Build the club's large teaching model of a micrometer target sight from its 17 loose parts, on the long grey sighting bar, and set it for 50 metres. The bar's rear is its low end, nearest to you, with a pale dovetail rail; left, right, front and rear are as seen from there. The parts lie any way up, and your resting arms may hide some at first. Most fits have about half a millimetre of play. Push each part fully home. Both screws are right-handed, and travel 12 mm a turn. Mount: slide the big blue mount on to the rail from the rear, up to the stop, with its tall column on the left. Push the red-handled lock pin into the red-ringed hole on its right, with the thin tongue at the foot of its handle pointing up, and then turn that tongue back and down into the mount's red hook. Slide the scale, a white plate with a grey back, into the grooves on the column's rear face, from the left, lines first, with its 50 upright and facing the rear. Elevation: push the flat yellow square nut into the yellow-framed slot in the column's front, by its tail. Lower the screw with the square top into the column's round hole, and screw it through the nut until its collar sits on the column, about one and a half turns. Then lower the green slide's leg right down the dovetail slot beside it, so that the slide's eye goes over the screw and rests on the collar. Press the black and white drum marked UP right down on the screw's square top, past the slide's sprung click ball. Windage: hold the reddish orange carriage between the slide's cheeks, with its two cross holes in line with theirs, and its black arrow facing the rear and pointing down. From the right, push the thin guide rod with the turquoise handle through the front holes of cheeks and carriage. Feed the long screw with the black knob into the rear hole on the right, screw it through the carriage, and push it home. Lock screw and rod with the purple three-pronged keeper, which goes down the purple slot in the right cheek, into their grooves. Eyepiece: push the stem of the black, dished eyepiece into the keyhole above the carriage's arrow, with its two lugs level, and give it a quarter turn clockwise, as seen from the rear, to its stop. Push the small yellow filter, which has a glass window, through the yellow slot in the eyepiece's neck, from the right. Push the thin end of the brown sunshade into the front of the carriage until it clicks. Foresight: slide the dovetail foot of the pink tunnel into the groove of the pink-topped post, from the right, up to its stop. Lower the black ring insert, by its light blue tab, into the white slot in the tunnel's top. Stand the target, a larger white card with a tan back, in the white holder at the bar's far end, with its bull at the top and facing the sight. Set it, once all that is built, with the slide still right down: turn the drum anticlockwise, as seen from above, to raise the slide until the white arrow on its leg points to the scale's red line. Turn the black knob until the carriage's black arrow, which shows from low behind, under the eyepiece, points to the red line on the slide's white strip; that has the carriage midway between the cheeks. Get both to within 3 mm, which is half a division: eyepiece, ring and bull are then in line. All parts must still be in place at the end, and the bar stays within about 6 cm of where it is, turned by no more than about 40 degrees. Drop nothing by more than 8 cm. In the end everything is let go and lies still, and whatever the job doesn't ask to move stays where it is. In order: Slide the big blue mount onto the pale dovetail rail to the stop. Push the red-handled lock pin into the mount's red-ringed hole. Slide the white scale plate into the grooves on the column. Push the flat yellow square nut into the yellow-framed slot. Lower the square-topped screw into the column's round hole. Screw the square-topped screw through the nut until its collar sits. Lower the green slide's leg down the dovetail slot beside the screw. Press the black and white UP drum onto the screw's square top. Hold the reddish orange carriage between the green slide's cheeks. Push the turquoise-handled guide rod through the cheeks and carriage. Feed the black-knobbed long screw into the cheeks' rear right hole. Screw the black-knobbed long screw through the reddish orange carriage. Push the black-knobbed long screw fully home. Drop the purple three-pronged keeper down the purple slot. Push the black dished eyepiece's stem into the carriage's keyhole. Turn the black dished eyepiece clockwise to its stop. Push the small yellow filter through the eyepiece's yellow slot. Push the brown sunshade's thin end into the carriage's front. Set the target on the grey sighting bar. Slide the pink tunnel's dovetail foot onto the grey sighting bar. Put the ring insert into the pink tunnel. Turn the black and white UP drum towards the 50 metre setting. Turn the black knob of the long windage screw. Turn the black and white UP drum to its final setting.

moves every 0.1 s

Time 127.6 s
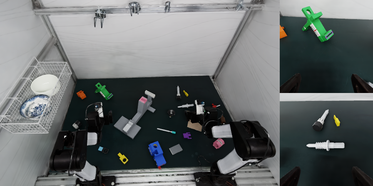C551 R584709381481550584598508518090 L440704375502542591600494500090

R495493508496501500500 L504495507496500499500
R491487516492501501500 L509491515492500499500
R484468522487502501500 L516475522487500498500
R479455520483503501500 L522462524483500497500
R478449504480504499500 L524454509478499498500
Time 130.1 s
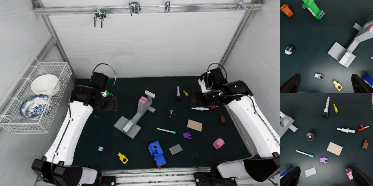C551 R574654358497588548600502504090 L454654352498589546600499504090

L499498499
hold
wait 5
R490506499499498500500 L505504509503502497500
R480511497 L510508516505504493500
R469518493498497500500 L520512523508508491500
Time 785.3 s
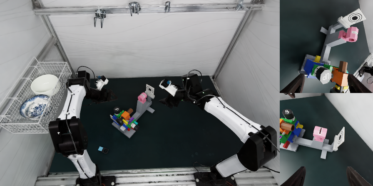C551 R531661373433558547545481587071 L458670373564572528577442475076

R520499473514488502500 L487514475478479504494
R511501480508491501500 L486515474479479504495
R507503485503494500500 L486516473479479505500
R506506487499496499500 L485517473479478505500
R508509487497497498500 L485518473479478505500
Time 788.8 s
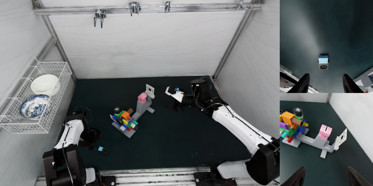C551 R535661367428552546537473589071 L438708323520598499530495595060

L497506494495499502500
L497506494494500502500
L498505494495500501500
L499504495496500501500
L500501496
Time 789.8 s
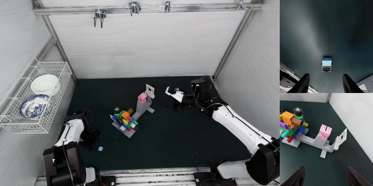C551 R535661367428552546537473589071 L437710321518598495529500596060

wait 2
L501503500
L502507500500501500500
L502510501
L502511503502502500500
L501511505503502500500
L501511506503503500500
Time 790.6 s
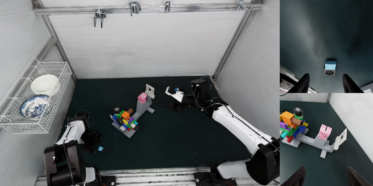C551 R535661367428552546537473589071 L438713319519598492529502596060

L501511507503503500500
L502511507503503500500
L501508507504503500500
L501507507504502500500
L501507507504502500500
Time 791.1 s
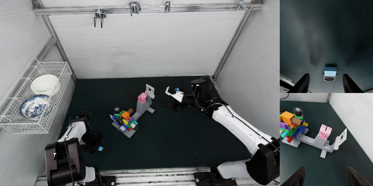C551 R535661367428552546537473589071 L438717320519598492530502595060

L502507506503502500500
L502508506503502500500
L502508506503502500500
L501506506503501500500
L501503506
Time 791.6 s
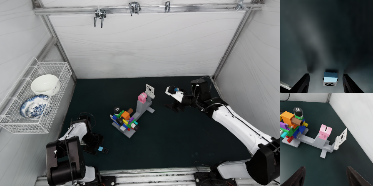C551 R535661367428552546537473589071 L439720319519598492531501595060

L501501507
L501500506
L501500505
L501500505
L501500504
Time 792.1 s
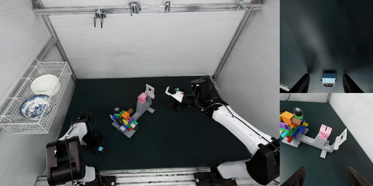C551 R535661367428552546537473589071 L439720320518598494531500595060

L501500503
hold
hold
hold
L500500500500500500460
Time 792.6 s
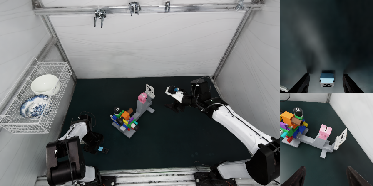C551 R535661367428552546537473589071 L439720321518598495531499595060

L500500500500500500460
L500500500500500500469
L500500500500500500488
L500500500500500500490
L500500500500500500490
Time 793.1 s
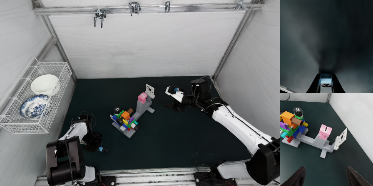C551 R535661367428552546537473589071 L439720321518598495531499595021

L500500500500500500490
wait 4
L499489500
L498478500
L505462501501501501490
L512449503504503501490
L527447499507507501490
L538450494508510501490
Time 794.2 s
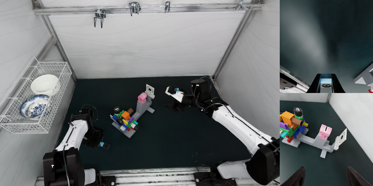C551 R535661367428552546537473589071 L444706324516599501538493592021

L542457490509512500490
L539460491511513499490
L532463495513513498490
L528464499514514497490
L525466503515514497490
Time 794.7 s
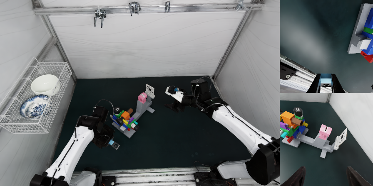C551 R535661367428552546537473589071 L459693321519598511556480580021

L523467505516515497490
L522467508518516497490
L520467510519517496490
L519466515521518497490
L518465518522519497490
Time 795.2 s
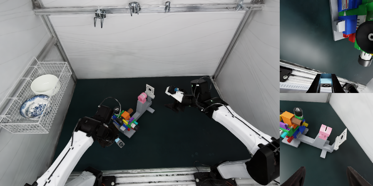C551 R535661367428552546537473589071 L468683322527594523572465560021

L519464522524519498490
L518463524525519498490
L518463526526519498490
L518461528527519498490
L518460530528519499490
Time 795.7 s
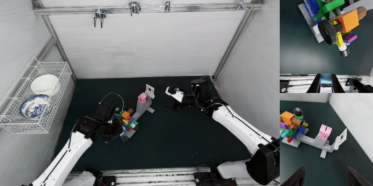C551 R535661367428552546537473589071 L474674328534587535582454534021

L518458532530519499490
L518458535530518500490
L518458537531518501490
L518456540531517502490
L517455542532516502490
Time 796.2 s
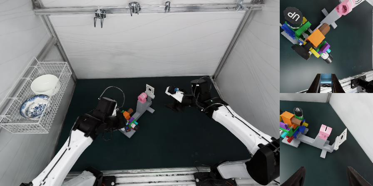C551 R535661367428552546537473589071 L479666336541578547587451506021

L516454543533515502490
L515454544534514503490
L515453546534513503490
L515451548535513504490
L514451551536512504490
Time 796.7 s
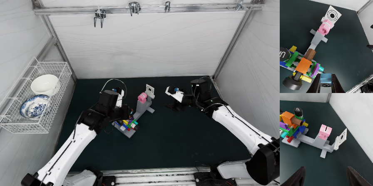C551 R535661367428552546537473589071 L485658350546565560588460475021

L513450552537511504490
L513451553537510504490
L514450553538510504490
L516452554538510503490
L517454553538510502490
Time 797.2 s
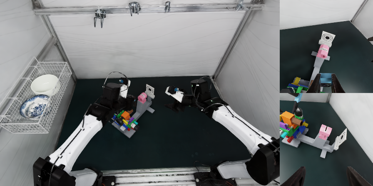C551 R535661367428552546537473589071 L489654368549551571587478455021

L518458548536509501490
L518462543534508500490
L519470537531508499490
L520479532527508498490
L520489525523508497490
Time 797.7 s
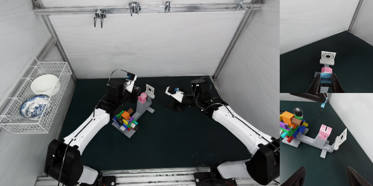C551 R535661367428552546537473589071 L496653382555534576582493444021

L519491519520507496490
L514485512517506496490
L510483509516504496490
L509483507514504496490
L508489506512504497490
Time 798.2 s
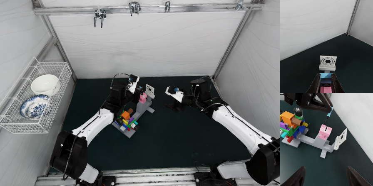C551 R535661367428552546537473589071 L499657386558528577580496441021

L508491505510503497490
L507491504510503498490
L506489503509503498490
L505490503509503498490
L505492502508502498490
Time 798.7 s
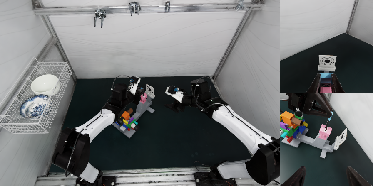C551 R535661367428552546537473589071 L500661386559527576579497439021

L505494502508502498490
L504491503508502498490
L504490503508502498490
L503490502507502499490
L503490502507502499490
